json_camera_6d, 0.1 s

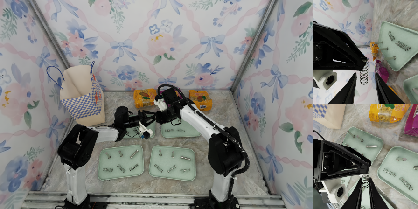R 11 84 865, -46 35 82, 82 -20 54, 16. L -14 70 893, 94 -19 27, -10 63 77, 41. Camera 878, -3 -64 -76
{"right": {"position": [0.011, 0.084, 0.865], "rotation": [-0.347, -0.918, 0.194, 0.819, -0.195, 0.540], "gripper": 0.016}, "left": {"position": [-0.014, 0.070, 0.893], "rotation": [0.319, 0.750, -0.580, -0.096, 0.634, 0.767], "gripper": 0.041}}

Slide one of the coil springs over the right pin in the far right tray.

{"right": {"position": [0.011, 0.084, 0.865], "rotation": [-0.347, -0.918, 0.194, 0.819, -0.195, 0.540], "gripper": 0.000}, "left": {"position": [-0.014, 0.068, 0.891], "rotation": [0.319, 0.753, -0.576, -0.091, 0.629, 0.772], "gripper": 0.042}}
